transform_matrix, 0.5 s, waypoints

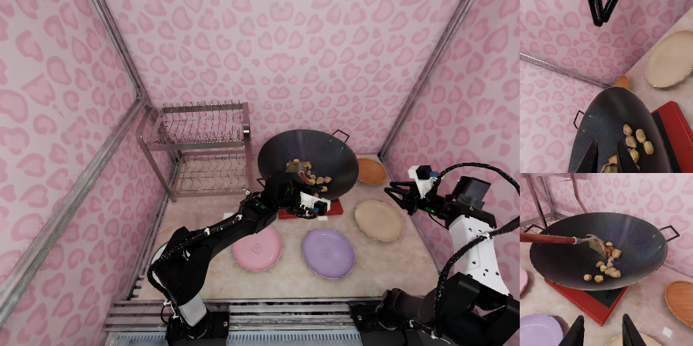R 319 -347 290, 75 59 -28, 62 -79 -2, 30. L 331 -114 276, 35 -91 -22, -51 1 -86, 18. Camera -96 80 871, 66 0 -75, -3 -100 -3
right matrix: 0.231 0.616 0.753 0.319 0.160 -0.788 0.595 -0.347 0.960 -0.017 -0.281 0.290; gripper: 0.030
left matrix: -0.787 -0.508 0.349 0.331 -0.413 0.014 -0.911 -0.114 0.458 -0.861 -0.221 0.276; gripper: 0.018

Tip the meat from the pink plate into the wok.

right matrix: 0.230 0.617 0.753 0.319 0.159 -0.787 0.596 -0.346 0.960 -0.018 -0.279 0.291; gripper: 0.031
left matrix: -0.707 -0.593 0.385 0.331 -0.420 -0.086 -0.904 -0.133 0.569 -0.800 -0.188 0.366; gripper: 0.000
